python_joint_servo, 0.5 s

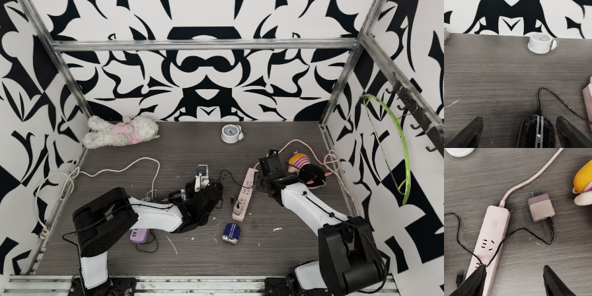R joints 17 80 47 -23 10 21, 344 -233 99, 59 -1 -81, -10 -99 -6, 63. L joints -56 111 55 25 -49 -29, 351 -10 91, 93 -6 -37, -4 -100 6, 76. Camera -132 -67 891, 63 0 -78, 0 -100 0
right.servo_j([0.297, 1.396, 0.822, -0.395, 0.177, 0.360])
right.gripper.move(0.063)
left.servo_j([-0.983, 1.942, 0.957, 0.436, -0.859, -0.513])
left.gripper.move(0.076)

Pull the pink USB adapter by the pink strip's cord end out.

right.servo_j([0.357, 1.623, 1.217, -0.833, 0.091, 0.640])
right.gripper.move(0.064)
left.gripper.move(0.077)
